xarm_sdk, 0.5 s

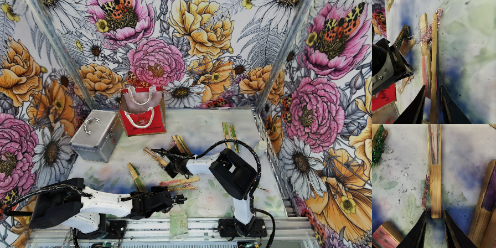R 287 24 20, 35 42 -84, 76 -64 0, 32. L 155 31 35, 62 -33 -71, -77 -6 -64, 28. Camera -134 -59 878, 65 -1 -76, -1 -100 0
right.set_servo_cartesian([286.9, 24.1, 19.7, 179.9, -33.1, 49.9])
right.set_gripper_position(290)
left.set_servo_cartesian([155.4, 30.9, 35.0, -138.2, -17.0, -100.4])
left.set_gripper_position(255)

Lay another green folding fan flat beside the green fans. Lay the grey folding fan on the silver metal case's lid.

right.set_servo_cartesian([286.0, 9.4, 82.6, 179.7, -32.5, 47.8])
right.set_gripper_position(300)
left.set_servo_cartesian([149.9, 30.3, 43.6, -138.2, -17.1, -99.8])
left.set_gripper_position(348)
